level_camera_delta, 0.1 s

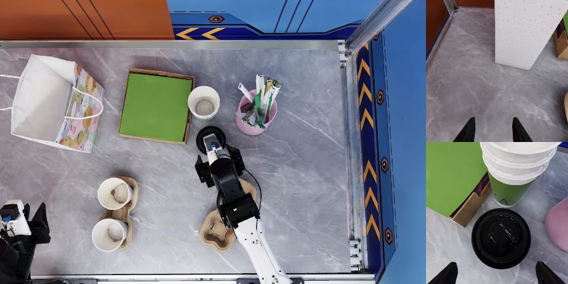R 6 1050 110, -25 71 66, 93 -1 36, 81. L -472 1000 -42, -6 58 81, 100 0 7, 38. Camera 1152, 0 99 14, 100 0 0

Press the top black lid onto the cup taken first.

R496481508507499504500 L500500500500500500501
